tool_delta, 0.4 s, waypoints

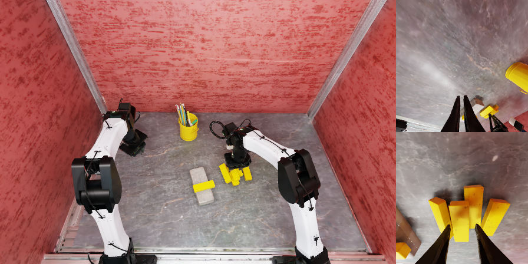R 175 844 481, 0 100 1, 97 0 25, 39. L -235 759 509, 11 99 13, 55 -17 81, 5. Camera 888, 1 78 63, 100 -1 0

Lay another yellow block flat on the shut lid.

R499499510499498500499 L499500500500501500499
